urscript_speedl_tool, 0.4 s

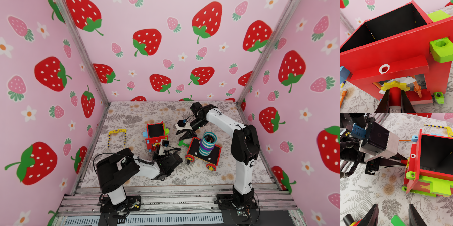R 67 697 442, -76 58 -30, -37 -1 93, 41. L -62 781 413, -29 28 91, 92 35 18, 14. Camera 863, 1 74 67, 100 -1 0

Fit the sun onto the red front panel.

speedl(in_tool([0.000, 0.000, 0.000, 0.00, 0.00, 0.00]), a=5) # right
rq_move(147) # right
speedl(in_tool([-0.008, 0.005, 0.004, 0.12, -0.01, 0.39]), a=5) # left
rq_move(255) # left
